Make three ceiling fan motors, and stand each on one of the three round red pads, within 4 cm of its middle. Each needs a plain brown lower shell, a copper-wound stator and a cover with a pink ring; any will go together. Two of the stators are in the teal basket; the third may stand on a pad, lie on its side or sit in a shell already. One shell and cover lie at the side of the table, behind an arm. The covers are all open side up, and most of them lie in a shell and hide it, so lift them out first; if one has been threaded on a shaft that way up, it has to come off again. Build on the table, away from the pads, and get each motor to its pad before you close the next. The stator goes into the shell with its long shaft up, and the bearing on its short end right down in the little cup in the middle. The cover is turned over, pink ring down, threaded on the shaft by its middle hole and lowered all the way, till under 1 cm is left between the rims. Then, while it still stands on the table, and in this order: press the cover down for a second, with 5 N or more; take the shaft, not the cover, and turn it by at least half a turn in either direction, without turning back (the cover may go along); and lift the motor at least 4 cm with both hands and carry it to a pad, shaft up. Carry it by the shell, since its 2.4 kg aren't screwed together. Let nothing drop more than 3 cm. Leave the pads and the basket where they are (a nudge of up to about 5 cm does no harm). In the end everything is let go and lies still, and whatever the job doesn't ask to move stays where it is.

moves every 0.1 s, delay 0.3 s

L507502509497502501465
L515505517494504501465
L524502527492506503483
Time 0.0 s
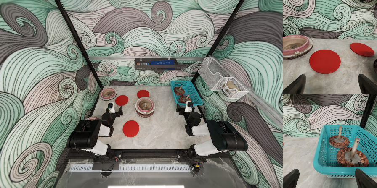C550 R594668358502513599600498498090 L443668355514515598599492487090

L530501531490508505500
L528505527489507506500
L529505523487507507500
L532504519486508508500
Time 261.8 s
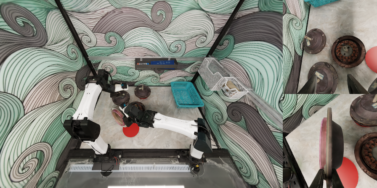C550 R466653317436570532556514582011 L468628356559575529503534406053

R496500500516485493490 L503518507494495508500
R497500500515485493490 L502518504494496507500
R497500501515485493490 L503517503494496506500
R497501501515485494490 L503516504494496506500
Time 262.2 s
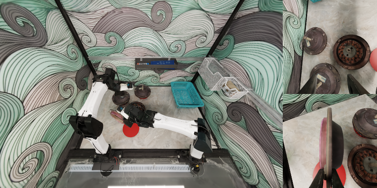C550 R466653317436570532542497591011 L473630359555578530502535406053

R496501500514486494490 L503517504494497506500
R496500500514486494490 L503517504494497506500
R496500500511489495490 L501517502493497505500
R496500500520480491490 L499516500493496505500
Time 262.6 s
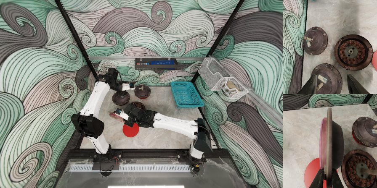C550 R466653317437570533526480594011 L475631361552579531501536407053

R496501500529471486490 L497515499493496504500
R497501500538463481490 L496515498493496504500
R497501500542459479490 L496515498494497504500
R497501500544457478490 L496515498494497504500
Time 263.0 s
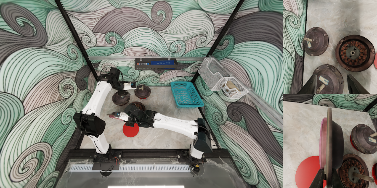C550 R466653317437570533508463593011 L477632362551580531501536407053

R497501500544456477490 L497513497494498504500
R496501499542458479490 L498511496494498503500
R496501499539460480490 L498507496496499502500
R496501499532467484490 L499501497
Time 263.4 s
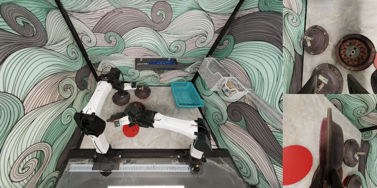C550 R466652318437570535463434565011 L476633362549582530502534406053

R496501499526473487490 L499498498
R496501499516483492490 L500498499
R496501499509490496490 L500497500
R496501499504495499490 L500497500
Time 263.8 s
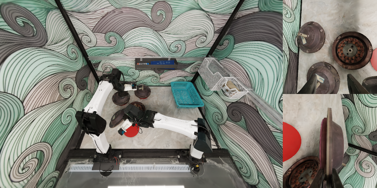C550 R465652318437569536437428528011 L476636362547584527502530405053

R496501499502497500490 L500497500
R496501499 L500498500
R496501499
R496501499
